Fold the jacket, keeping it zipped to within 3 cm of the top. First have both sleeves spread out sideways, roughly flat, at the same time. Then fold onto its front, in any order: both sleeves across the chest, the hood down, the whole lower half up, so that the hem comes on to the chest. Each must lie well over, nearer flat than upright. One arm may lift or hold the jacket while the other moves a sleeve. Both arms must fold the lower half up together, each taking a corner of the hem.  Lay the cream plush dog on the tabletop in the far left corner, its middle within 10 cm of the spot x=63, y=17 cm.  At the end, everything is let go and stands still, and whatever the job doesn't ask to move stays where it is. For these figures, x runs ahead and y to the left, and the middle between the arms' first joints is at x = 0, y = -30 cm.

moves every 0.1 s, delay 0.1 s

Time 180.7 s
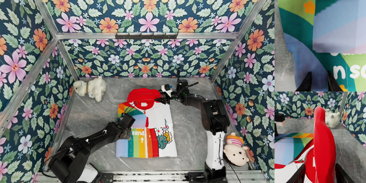C553 R529699391402518506504490599055 L480723337506594534599498488027

R517514497533503493500
R516515496533503493500
R515517497532503493500
R514518497532503492500
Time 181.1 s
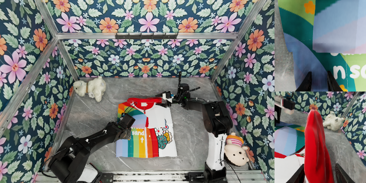C553 R530701385402519506499463593055 L480723337506594535599498488027

R513519498532503492500
R513520498532503492500
R515522499532504492500
R518523499532504492500
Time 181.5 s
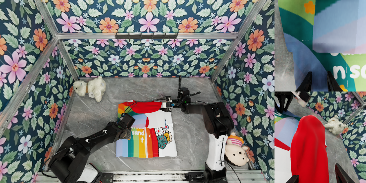C553 R530705379402519506493440579055 L480723338506594535599498488027

R528518501528505493500
R535512504523506493500
R538507506518507494500
R539505507512507495500
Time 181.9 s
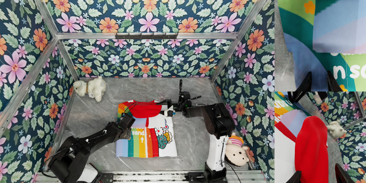C553 R533708375402520507488422562055 L480723338506594535599498488027

R535508505505507496500
R530511503501506496500
R527512503499506496500
R526511503498507496500
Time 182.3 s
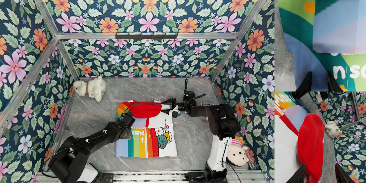C553 R539706375402520509488417554055 L480723338506594535599498488027

R525510504498507496500
R525509505498507496500
R525509505497507496500
R523510506497507496500
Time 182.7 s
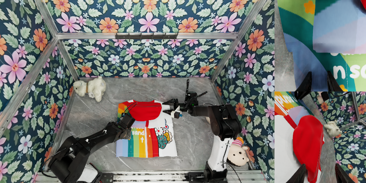C553 R542706374402520509488417554055 L480723338506594535599498488027

R520509507498507496500
R517508508499507497500
R516507508499507497500
R516507509499507497500
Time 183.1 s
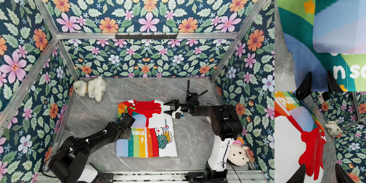C553 R543707374402521509487418555055 L480723338506594535599498488027

R516508509499507496500
R514508508499507496500
R509508505499505497500
R504506502499503497500
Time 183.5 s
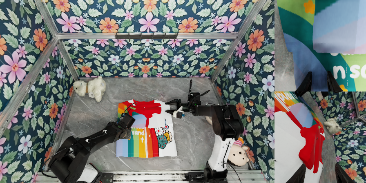C553 R546707375403521512489417555055 L480723338506594535599498488027

R501505500
R501503500
R501502500
hold
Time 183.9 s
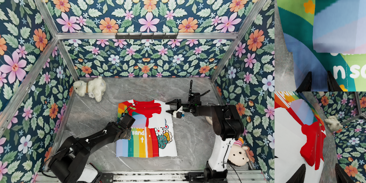C553 R547708376404524514488418556055 L480723338506594535599498488027

hold
hold
hold
R504496496492503501500 L504501509
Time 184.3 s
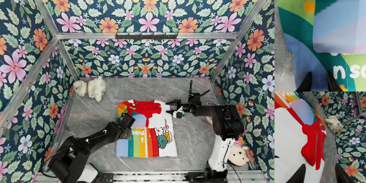C553 R547709376404524514488418556055 L480723338506594535599498488027

R509492493485506501500 L508501518
R513489490478509501500 L512501528
R514488490475510501500 L513501532
R514491488472511501495 L514500534
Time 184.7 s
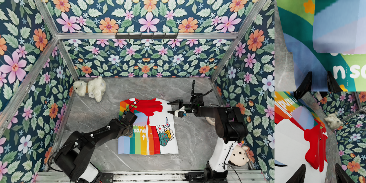C553 R550705374405525517492425565055 L483723343505594534599499488027

R513494487470511501495 L514500534501502499490
R513496486468511501495 L514501533
R513497486468511501500 L513502531
R513500485468511501500 L511505525
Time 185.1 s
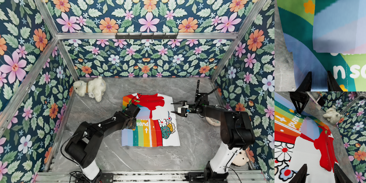C553 R555701371407529521500442582049 L488723354506593535599499487027

R512501484468511501500 L508508520
R511503483468511501500 L503507510
R510504482468511501500 L501505506
R510505481469512501500 L500502503
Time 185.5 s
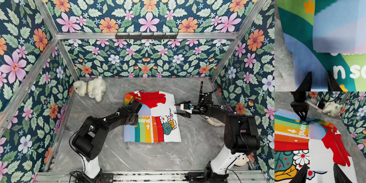C553 R559699368409535522510465593049 L490725360506594535599499486027

R509506480469512501500 L501502503
R509507480469512502500 L500502502
R509507481469512502500 L501502503
R509509481469511502500 L500502502
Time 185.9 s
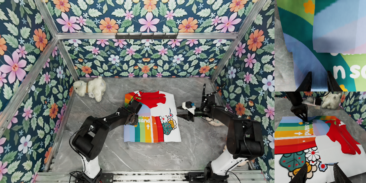C553 R562700363411540523521490597049 L490725360506594535599499486027

R508509480469511501500 L501501501
R507510479469511501500 L500500501
R507509479470512501500
R507509479470512501500
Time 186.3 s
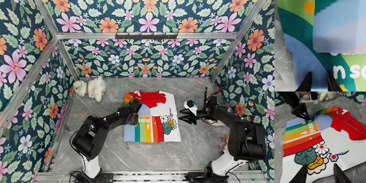C553 R565701358414546521531516594049 L490725360507594535599498486027

R507509479470512501500
R507509479470511502500
R507510478470511502500
R507510478469512502500
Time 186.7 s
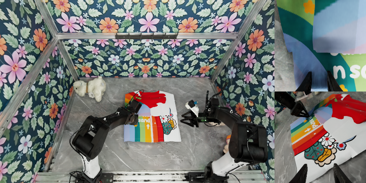C553 R567703353416550519540536584049 L490725360507594535599498486027

R507510477469512501500
R507509477469511501500
R507508477470511501500
R506508477470511501500
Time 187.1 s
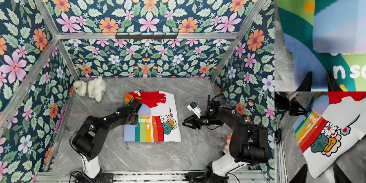C553 R570705347417555514550559564049 L490725360507593535599498486027

R506508477470511502500
R506509477469511502500
R506510476469512502500
R505510477470511502500
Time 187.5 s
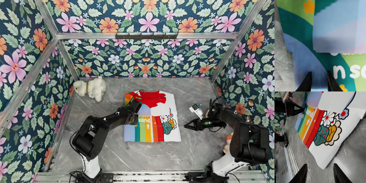C553 R573706342418557509555572542049 L490725360507593535599498486027

R504510478472510502500
R503509481475508502500
R501508485480505502500
R500508486482504502500
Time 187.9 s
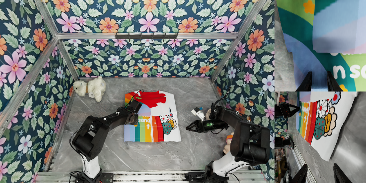C553 R575708337419558505558578521049 L490725360507593535599498486027

R501507486482505502500
R502507486482505502500
R502507485481506502500
R500507487483504502500
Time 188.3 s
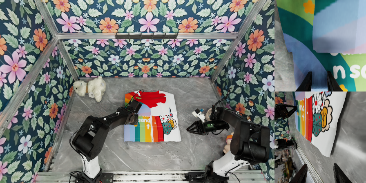C553 R576709335419559503559580510049 L490725360507593535599498486027

R499506489487503502500
R498504492490501502500
R498504493492501502500
R498504494493501502500
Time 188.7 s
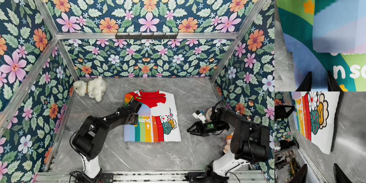C553 R577709334419559501559581503049 L490725360507593535599498486027

R498504494493501502500
R498503495494500502500
R499501496496500501500
R499500498
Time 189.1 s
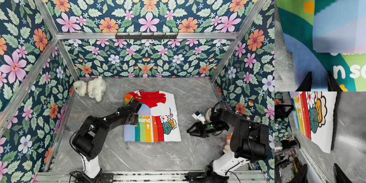C553 R576710333418558498558582498049 L490725360507593535599498486027

hold
hold
hold
L500501500500500500514
L500501499500500500508
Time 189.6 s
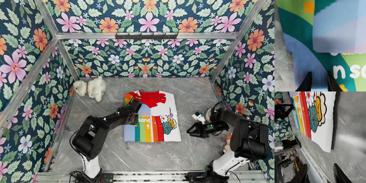C553 R576710332418557497558582497049 L490725360507593535599498486027

L500500500500500500507
hold
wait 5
L498479495499500498500
L497458490498501496500
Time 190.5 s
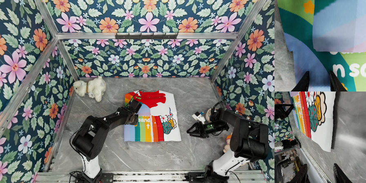C553 R576710332418558497558582497049 L490725360507593535599498486035

L492454481495501489500
L487457473493502482500
L483473465490503478500
L482489458486505478500
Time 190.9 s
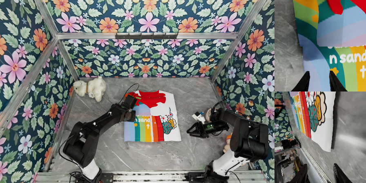C553 R576710332418558497558582497049 L489713360515592535599489487035

L487496455484507477505
L491494456485508475505
L493490457487508473506
L493488456488508472500
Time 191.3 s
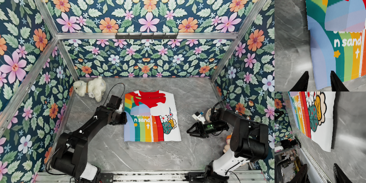C553 R576710332418558497558582497049 L479709350536590524593465491040

L495488456488508472500
L497489456488508472500
L500494457489509471500
L503498459489509472500
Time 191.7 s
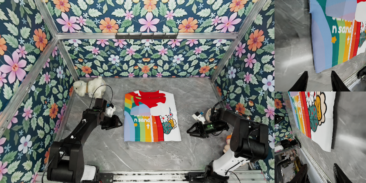C553 R576710332418558497558582497049 L474707342557581515582443496041

L508498466492508477500
L512502473494507480500
L513505477495506483500
L511507480494504485500
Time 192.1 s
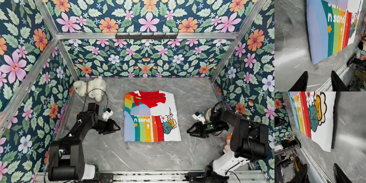C553 R576710332418558498558582497049 L473707336570571509571430496041

L509506484495503487500
L508504487497503488500
L508504487497502489500
L508504488497502489500
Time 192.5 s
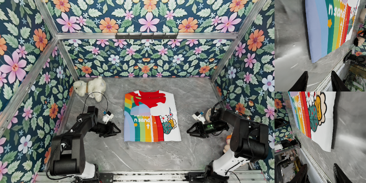C553 R576710332418558498558582497049 L474710333576564504564424498041

L508504488497502490500
L507501490498502491500
L506498491498501493500
L506496491499501494500
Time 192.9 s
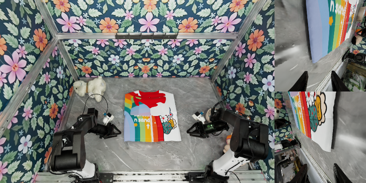C553 R576710332418558498558582497049 L474713332580560502560420499041

L506497491498501494500
L506497491498501494500
L506497491498500494500
L505497492498500496500
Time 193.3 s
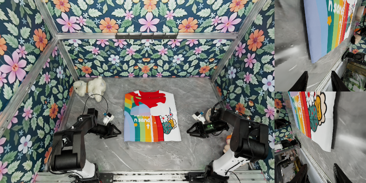C553 R576710332418558498558582497049 L475712331581559502559419498041

L503498494498500497500
L502497498
L501498498
L500499498
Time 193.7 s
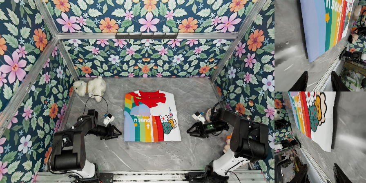C553 R576710332418558498558582497049 L476712330583556501556417499041

hold
hold
hold
hold
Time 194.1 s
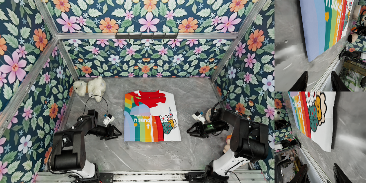C553 R576710332418558498558582497049 L476712329583556501556417499041

hold
R495509501 L503507502
R490518502 L506514503
R486526501 L509520505
R482530501499499501500 L511523508
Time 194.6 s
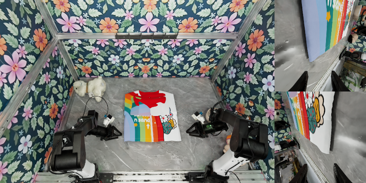C553 R575713333419559498559581498049 L476713329583556501556417500041

R483530502 L513525508
R483528503 L514525508
R481520502499502503500 L517518508
R479512502499502503500 L520512509
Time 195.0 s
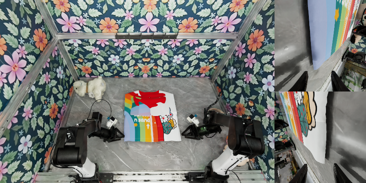C553 R571721332420560496560580499049 L480720329583556499556417500041

R477507502499502504500 L521506510
R477503502500502503500 L521503510
R481499501500502502500 L518497510
R484495501500501502500 L515492509502498500500
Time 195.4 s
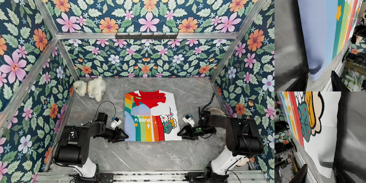C553 R564722333419558497558581498048 L486722329583556498556417501041

R488488501499502506500 L511485509503498496500
R490482500499501510500 L509480508503498492500
R489477499499501518500 L510477507502499485500
R487473499499501524500 L512475506502500479500
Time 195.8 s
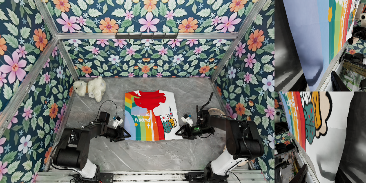C553 R561720333417556497556583498048 L489719330585553499553415501041

R489479499499500520500 L510480505502500483500
R493487499499500514500 L507488504502500489500
R495492499499500509500 L505493504502500494500
R497495500499500507500 L503496504502500496500
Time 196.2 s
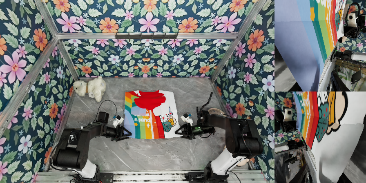C553 R559715333410544497544590498048 L491714330591541500541409500041

R498496500499500505500 L503498504501500497500
R498497500499501505500 L502498504
R498498499499501504500 L502499504
L501501503
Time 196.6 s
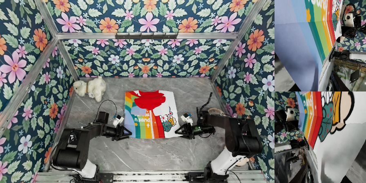C553 R558713333409541497541591498048 L492713330592538500538408499041

L501501502
R500502498
R500502499
R500502498
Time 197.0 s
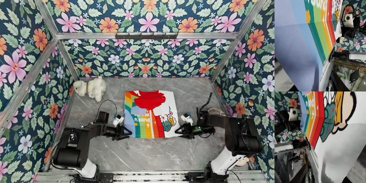C553 R558713333408539497539592498048 L492713331593538501538407500041

R500502498
hold
hold
hold
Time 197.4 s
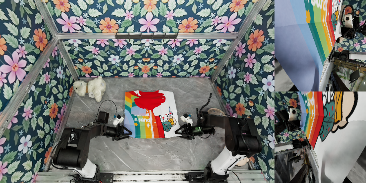C553 R558713332408539497539592497048 L492713331593538501538407500041

hold
R501500501500500499495 L500500500501500500495
R501500501501500499495 L499500500501500501495
R501500501500500499490 L499500500501500501490
R501500501500500499490 L500500500500500500490
R501500501500500499490 L500500500500500500490
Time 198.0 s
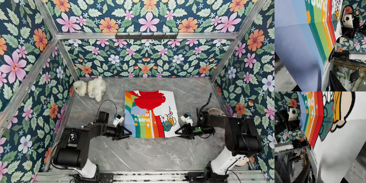C553 R558713332408539497539592497038 L492713331593538501538407500033

R500500501500500499490 L500500500500500501490
R500500501500500499490 L500500500500500501490
R500500501500500499490 L500500500500500500490
R500500501501499499490 L499500501501499500490
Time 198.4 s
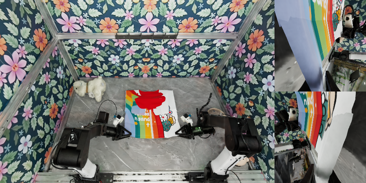C553 R558713332408539497539592496023 L492713331593538501538407500021

R500500501501499499490 L499500501500499500491
R500500501502499499491 L500500500500500500495
R500500501502499499491 L500500499500500500495
R501500501502499499495 L500500499500500500495
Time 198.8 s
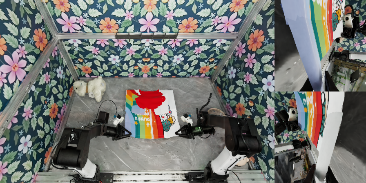C553 R558713332408539497539592496019 L492713331593538501538407499019

R501500501501499499495 L500500499500500500505
R501500501501499499495 L500500499
R500501500501499499505
R501502500
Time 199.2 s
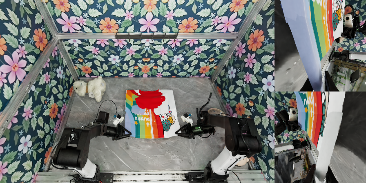C553 R558713333408539497539592496019 L492713331593537501537407499019

R501502500
R501502500
hold
hold
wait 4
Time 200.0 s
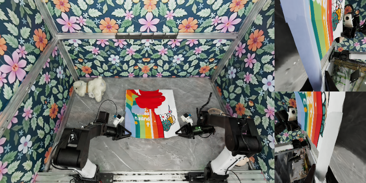C553 R558713333408539497539592497019 L492713331593537501537407499019

hold
R500497499493503503500 L499497499493497498500
R500493498486505506500 L499494499486495495500
R500489497480507508500 L499490498480494492500
R500485496475510511500 L499487498475492490500
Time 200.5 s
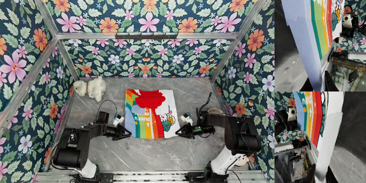C553 R558713333408539495539592494019 L492712331593536500536407503019

R500481495472512512500 L499486498473492490500
R500480495469513513500 L499485498471491490500
R500478496468513512500 L499484498470491490500
R499477497467513512500 L499483499469491491500
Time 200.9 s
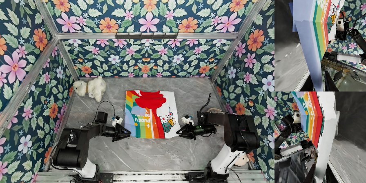C553 R559711332406532495533591474019 L492708330596528501527407524019

R499475497466513511500 L500482499470492492500
R498474498466513510500 L500481499470492493500
R498473500465513509500 L500480499470493494500
R498472500464514509500 L499479499469493494500
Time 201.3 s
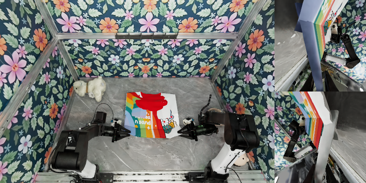C553 R559707331404528495527584454019 L492705330597523502519413546019

R498470501464514508500 L499479500469493495500
R498468501464514507500 L500477501470494496500
R499466502465513506500 L500474503471494497500
R499465503465513505500 L500473504471494497500
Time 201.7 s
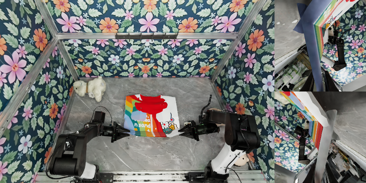C553 R559703330403525495521569431019 L491700330598521504513429569019

R499465502464513505500 L500473503470494497500
R498465501463513505500 L500474503470494497500
R499464501463514505500 L500472503470494498500
R499464501463514505500 L499471503470494498500
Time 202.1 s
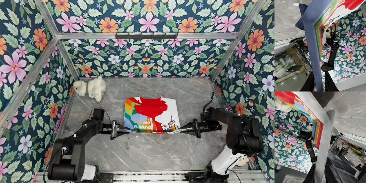C553 R560695332403525497515548413019 L491693331598521504507451587019

R499463502463514505500 L499469504470494498500
R498463502463514505500 L499469504470494498500
R499462503463514505500 L499469504469494498500
R499462504463514505500 L499468505469494498500
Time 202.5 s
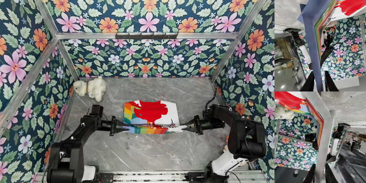C553 R560688333403525500507524403019 L490686332597522505501474597019

R499461509463515506500 L500466509469494498500
R499460512463515506500 L500464513469494498500
R498468508471513506500 L500473510476495498500
R498478503478509506500 L499485506482497498500
